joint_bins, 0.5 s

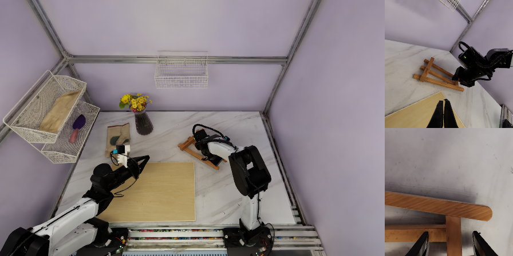R joints 26 111 73 -44 26 72, 368 -202 43, 29 -34 -89, -74 -67 2, 52. L joints -19 56 13 37 27 -29, 273 129 204, 68 -73 -8, -59 -61 53, 0. Camera -120 -61 902, 63 -1 -78, -1 -100 1

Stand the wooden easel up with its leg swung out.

128 127 127 129 127 127 141 128 128 128 128 128 128 0
